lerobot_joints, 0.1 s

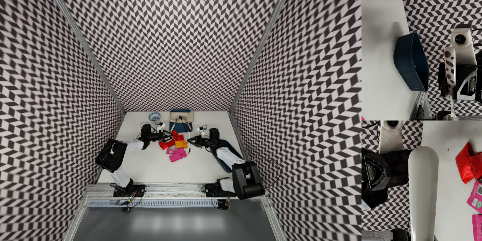R joints 9 76 34 11 -61 52, 284 -106 181, 26 93 -26, 9 -29 -95, 11. L joints -19 101 45 39 62 -63, 332 31 167, 13 -98 -15, -18 -17 97, 66. Camera -112 -53 899, 63 1 -78, 0 -100 -1
{"right_j1.pos": 9.4, "right_j2.pos": 75.9, "right_j3.pos": 34.1, "right_j4.pos": 11.4, "right_j5.pos": -61.4, "right_j6.pos": 52.4, "right_grip.pos": 12, "left_j1.pos": -19.2, "left_j2.pos": 100.7, "left_j3.pos": 45.2, "left_j4.pos": 38.5, "left_j5.pos": 62.0, "left_j6.pos": -62.7, "left_grip.pos": 72}

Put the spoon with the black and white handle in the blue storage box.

{"right_j1.pos": 2.5, "right_j2.pos": 76.3, "right_j3.pos": 44.3, "right_j4.pos": -27.9, "right_j5.pos": -63.1, "right_j6.pos": 18.8, "right_grip.pos": 0, "left_j1.pos": -19.3, "left_j2.pos": 100.4, "left_j3.pos": 52.0, "left_j4.pos": 15.3, "left_j5.pos": 64.7, "left_j6.pos": -42.2, "left_grip.pos": 73}
